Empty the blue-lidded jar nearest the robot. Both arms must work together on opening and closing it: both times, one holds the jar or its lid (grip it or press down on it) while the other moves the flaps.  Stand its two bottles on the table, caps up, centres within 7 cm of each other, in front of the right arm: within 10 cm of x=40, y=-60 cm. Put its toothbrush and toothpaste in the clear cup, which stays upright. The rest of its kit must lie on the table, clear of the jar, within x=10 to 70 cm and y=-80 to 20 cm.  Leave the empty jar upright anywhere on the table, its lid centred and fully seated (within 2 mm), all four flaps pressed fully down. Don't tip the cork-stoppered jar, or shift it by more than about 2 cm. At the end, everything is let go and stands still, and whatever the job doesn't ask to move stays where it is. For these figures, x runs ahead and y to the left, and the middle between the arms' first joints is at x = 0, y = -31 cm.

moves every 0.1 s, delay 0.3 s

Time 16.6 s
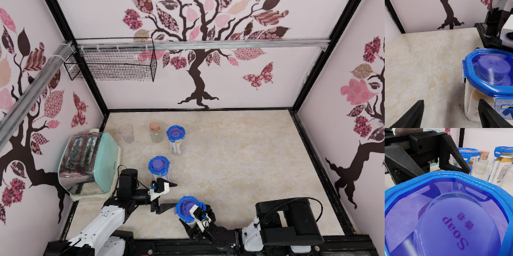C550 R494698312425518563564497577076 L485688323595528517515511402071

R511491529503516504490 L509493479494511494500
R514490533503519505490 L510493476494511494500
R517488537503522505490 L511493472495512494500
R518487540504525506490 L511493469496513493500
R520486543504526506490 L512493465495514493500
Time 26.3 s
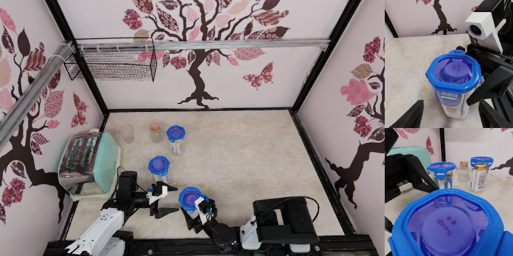C550 R497692319435509576576503565078 L486686318597523511509507401072

R503511498499499492490
R503511498500499492490
R502511498500499493490
R502510499500499494490
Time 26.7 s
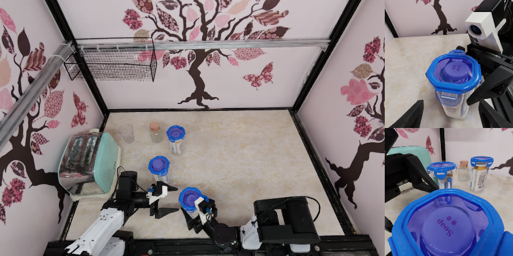C550 R497692319435509575576502565078 L486686318597523511509507401072

R502509499500499495490
R501509499500499495514
R502509499500499495511
R501508499500499495508
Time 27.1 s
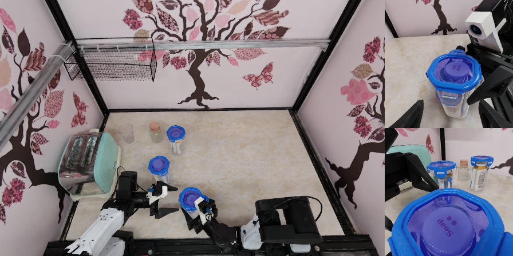C550 R497692319435510575576502565078 L486686318597523511509507401072

R496495500
R494489501500500506500
R494488501500501507500
R494486501500501508500
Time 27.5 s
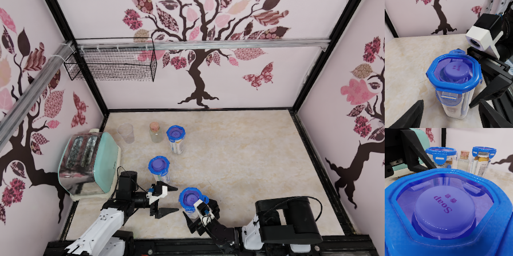C550 R499698319436518575575493566089 L486686318597523511509507401072

R494486501500500508500
R496493501500500506500
R497499502500500504500
R497503503
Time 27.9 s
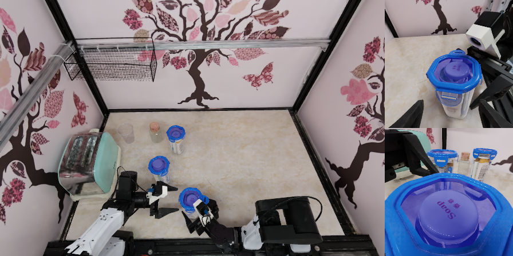C550 R498697319435516574575495566089 L486686318597523511509507401072

R497503503500501502500
R498500503
R498499503
R499498503
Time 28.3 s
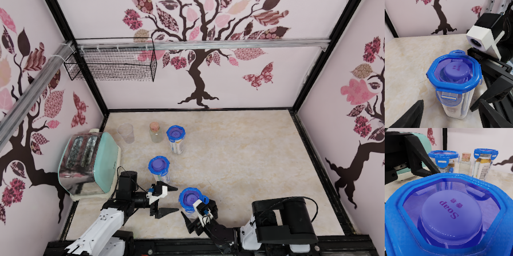C550 R497698319435515574575496567089 L486686318597523511509507401072

R500498503
R500496503
R500496503
R500497503
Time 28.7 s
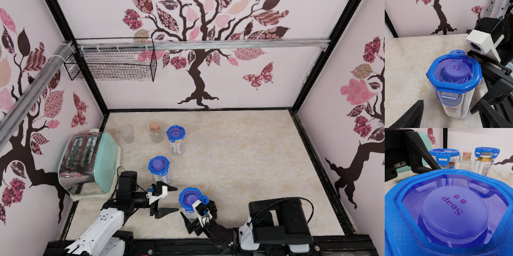C550 R497699319435515574575497567089 L486686318597523511509507401072

R500497503
R500497502
R500498502
hold
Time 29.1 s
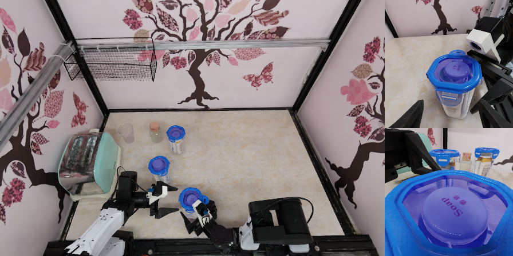C550 R497698319434515574575497567089 L486686318597523511509507401072

hold
hold
hold
hold
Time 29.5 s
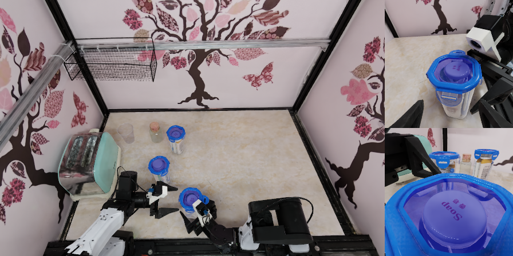C550 R497698319434514574575498566089 L486686318597523511509507401072

R502501502
R502502504
R502502503
R502502501
R501501499500499499475
R500501499500499499475
R501501499500499499487
R501501499500499499489
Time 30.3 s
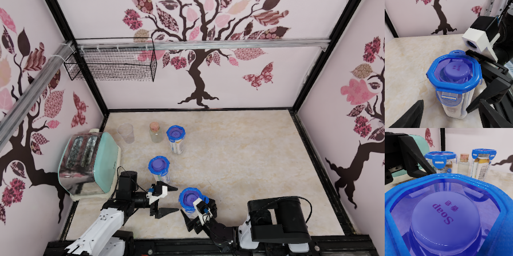C550 R497698320435513575576499565083 L486686318597523511509507401072

R501501499500499499489
R501501499500499499489
R501503499500499498490
R501504499500499497490
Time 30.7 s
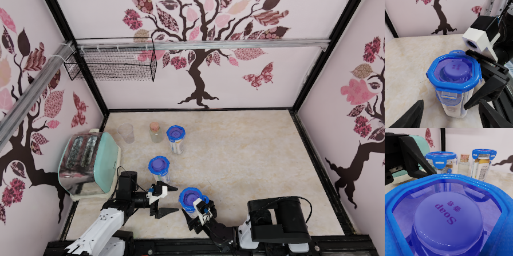C550 R497698320435513575576498565076 L486686318597523511509507401072

R502502499500500497490
R503500500500500497490
R502495498 L503500498499502500500
R502490497500500499490 L505501496499503500500
R502491495 L506501496498504500500
R501491494 L506501499497504500500
R501491495 L504500501497502500500
R501491495 L503498502
R500491497 L501497501
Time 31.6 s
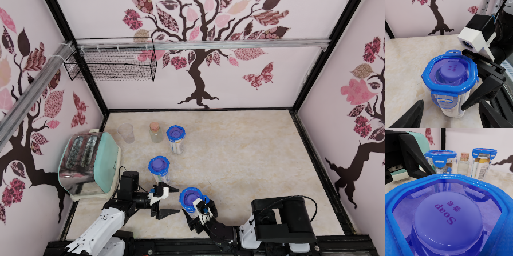C550 R498698320436515575575496566076 L487686316597523507506506400072

R500491497 L501497501
R500491497 L501498501
R500491497 L501498501
R500491498
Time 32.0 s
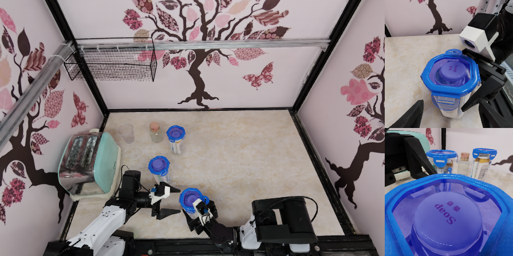C550 R498698320436516575575496566076 L488687316597524505505504400072

R500492500500500503490
R500492501500501504490
R499492501500501504490
R499493501500501504490
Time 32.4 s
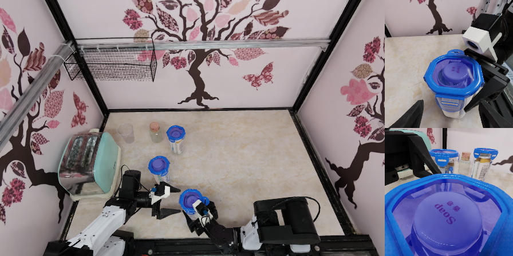C550 R498697318435516574575495566076 L488686317597523505505504400072

R499493501500500504490
R498494501500500503490
R498495501500500503490
R498496501
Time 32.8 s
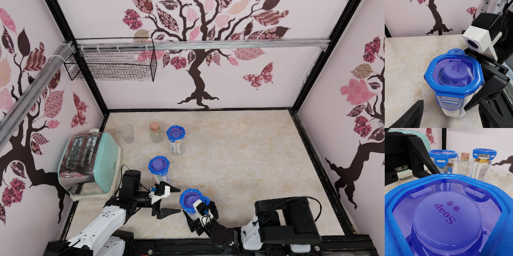C550 R498697319436516575575495566076 L488686317597523505505504400072

R499497501
R499498500
hold
hold
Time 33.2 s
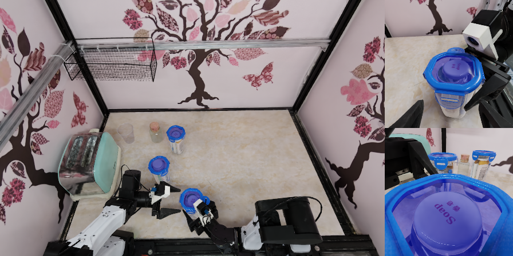C550 R498696319435515575575496566076 L488686317597523505505504400072

hold
L505501500498503501500
L510502500495506501500
L512502500494508502500
L512503499494507502500
L510503498495506501500
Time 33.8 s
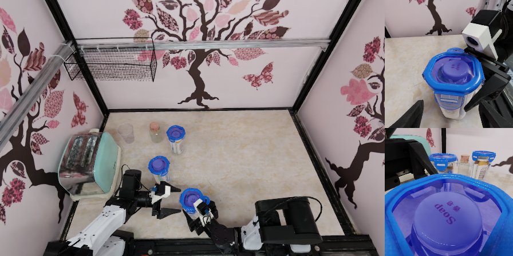C550 R498696319435514575575497566076 L489685317597523503503504400072

L508503497497505501500
L507504498497505501500
L508503498497505501500
L508502498497505501500
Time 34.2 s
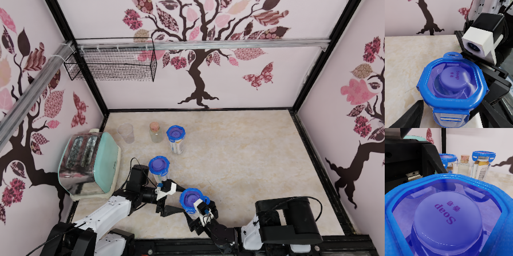C550 R498695319435514575575497566076 L493686317597525494494498400072

L508502498497504501500
L507503498497504501500
L507504498497504501500
R498501499 L506503498497503501500
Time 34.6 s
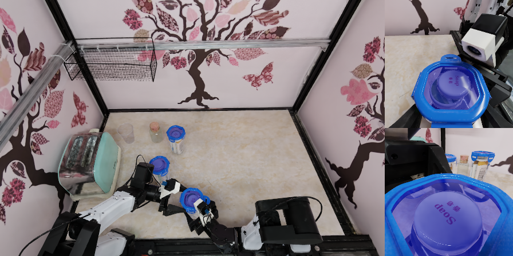C550 R498695319436514575576497565076 L496686316596525488489496401072

R497501499 L504504497497502501500
R496501497501497499490 L502504496497502501515
R496501497501497499490 L502504496497502501515
R496501497501497499490 L501504496497501501510
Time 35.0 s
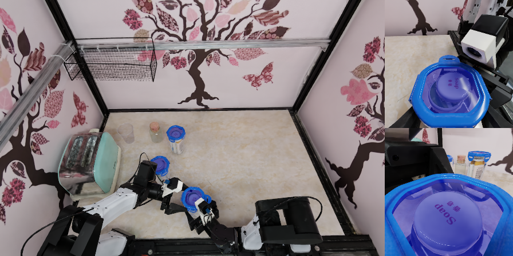C550 R499695320438514577578498563076 L497685317596525486486496401072

R498502499 L500504497
R500503500 L499503498
R501503500 L499503498
R501503501 L499503498
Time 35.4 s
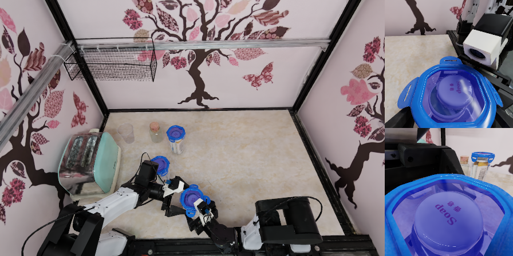C550 R498695319435513575575498566076 L498686316595526484485495401086

R501503501 L498502498
R501503501 L498502498
R501503501 L498502499
R502503501 L494501500501498499493
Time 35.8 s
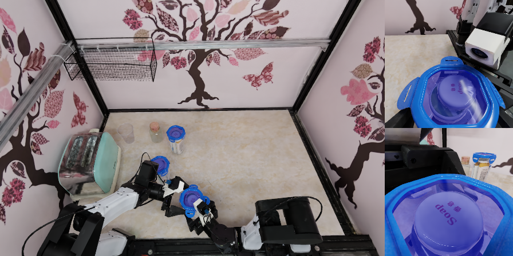C550 R497695319435513575575498566076 L498686316595526484485494401086

R502502501 L490501500502496499493
R502501501 L482500501505491498500
L476497502508488497500
L470495505515483496500
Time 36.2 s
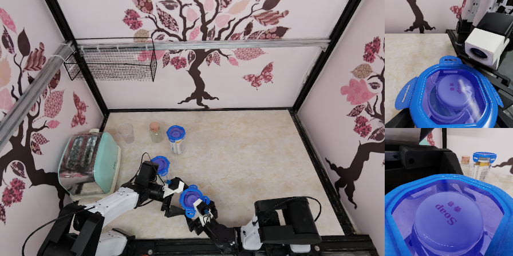C550 R497695319435514575575497566076 L497687316595526484486492401082

L466493508520479496500
L465507502514479500500
L467520498506480504500
R494498494500494501490 L479508493496489509500
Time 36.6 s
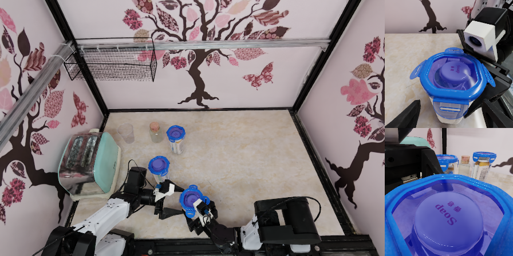C550 R497695319435514575575497566076 L489687317597525502502500400080

R487495489500489502490 L489491489490498513500
R483495482500478502490 L496474493488502516507
R482496478500468501490 L497468497487503518507
R489499479500460500490 L500478502486499518508
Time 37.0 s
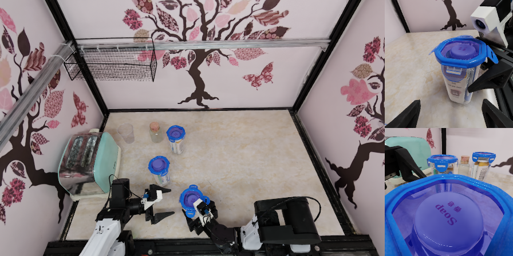C550 R497695318434513574575498566076 L480688316594526522521508402080

R494499480500456499490 L501484510487494519500
R497495478500453501490 L509490509495492517500
R498494473500450501490 L515491508502490515500
R500496474500451501490 L520494504506491511500
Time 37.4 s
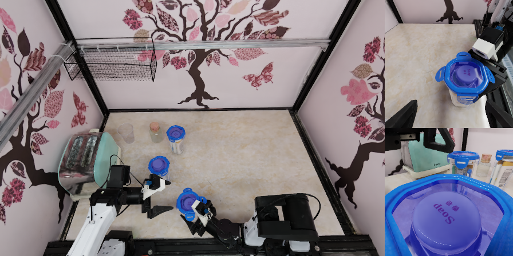C550 R495697316419516556556498583076 L481676318590541516516502401089

R503497475499452501490 L521493506509491508500
R503497478499457501490 L518495509508491506500
R502496481500461501490 L515497510507492504500
R500495483500467502490 L510498511506492503500
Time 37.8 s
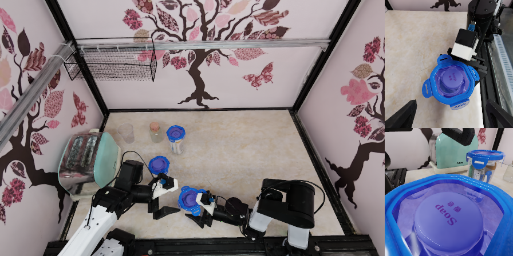C550 R496698319405517525525500597076 L488674315584553514514503401090

R500495485500472502490 L507498510506494502500
R500498486500479501490 L504498511505494501500
R500501488499484500490 L501498511504495500500
R501504488498488499490 L500497511504495499500
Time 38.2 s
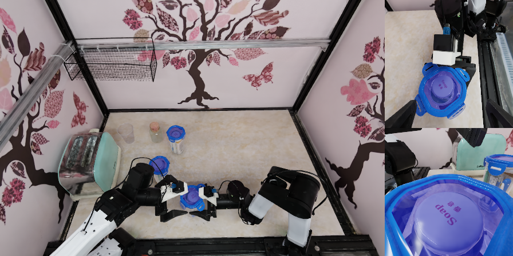C550 R496696320401515498498500600076 L493673314581556517515508401090

R502504489498491499490 L500497509504496499500
R502504490498493499490 L500497508504497499500
R501503491499494499490 L500497508504497499500
R501503492499494499490 L500497507504498499500
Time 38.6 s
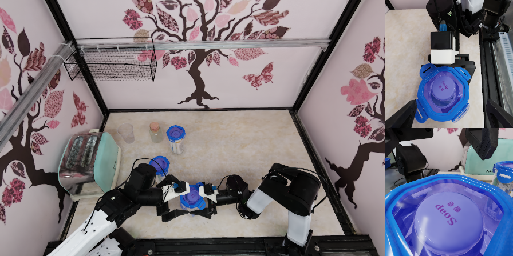C550 R496695319402514488487499599076 L494674314580557518516508402090

R501503492499494499490 L500498505503498500500
R501502494498495499490 L500498503
R501502496499497499490
hold
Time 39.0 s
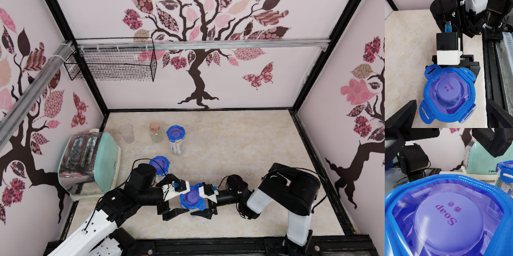C550 R496695318402514485485499599076 L494673316580557521518510402090

hold
hold
hold
hold
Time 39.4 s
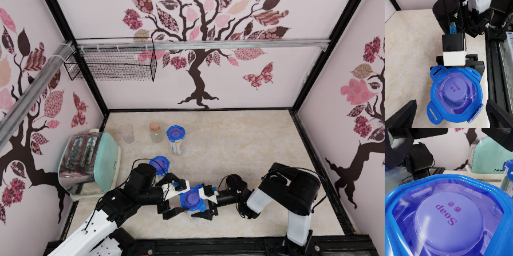C550 R496696317403514482481500598076 L494673317579557523520511403090

hold
L502503498495499500500
L504507497490498500500
L505509498490499501500
L506509499492500502500
L505505500495501502500
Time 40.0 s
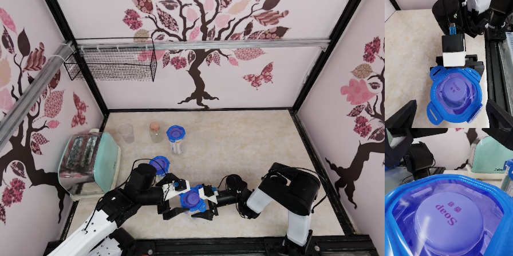C550 R496696317403515481481501598076 L494674316579557522520510403090

L505501500497502501500
L504496501
L503493501
L503492500
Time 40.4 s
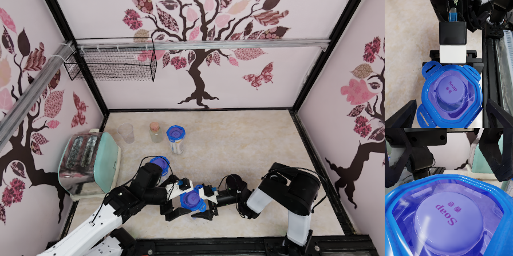C550 R496696317403515481481501598076 L495679316577562516520501402090

L502493500
L502493500
L502493500
L502494500
L501497499
